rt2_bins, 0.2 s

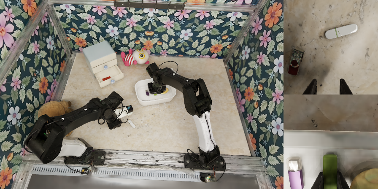R 421 -52 17, 23 6 -97, 27 -96 0, 17. L 178 159 54, 11 -22 -97, -88 -47 0, 34. Camera -197 30 944, 54 0 -84, 4 -100 2

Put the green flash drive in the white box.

0 128 128 128 128 129 127 171 136 130 127 128 127 119 158
